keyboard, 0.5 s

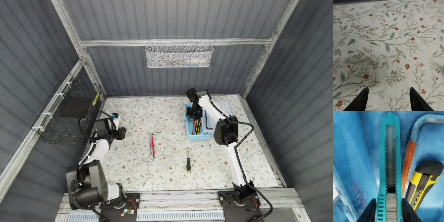R 163 822 595, -8 100 5, 99 8 -13, 33. L -300 773 484, 11 69 72, 99 -2 -13, 56. Camera 884, -1 77 63, 100 2 0

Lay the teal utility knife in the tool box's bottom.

R> r1 w1 z15
